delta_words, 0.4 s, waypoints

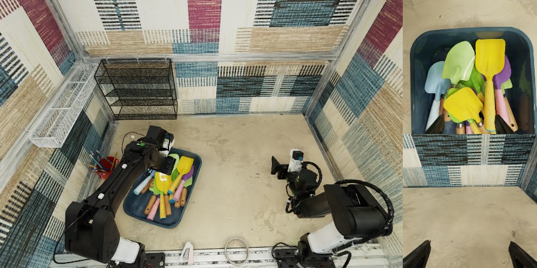R 358 768 494, -3 18 98, 100 4 3, 94. L -158 724 437, 11 93 36, 93 3 -36, 60. Camera 876, -1 77 64, 100 1 0

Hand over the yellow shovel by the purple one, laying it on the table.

L right 15 down 1 near 33 tipnear 15 cw 3 tipleft 6 close 9
